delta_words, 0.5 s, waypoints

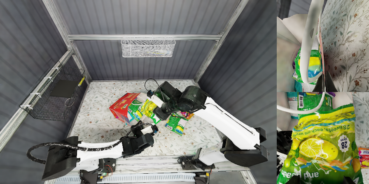R 110 505 275, -25 91 32, 67 -7 73, 51. L 10 650 269, 13 37 92, 39 84 -39, 2. Camera 797, 0 78 63, 100 0 0

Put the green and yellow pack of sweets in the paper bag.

R left 2 up 1 near 4 cw 1 tipright 2 close 5 L right 0 tipaway 0 close 2
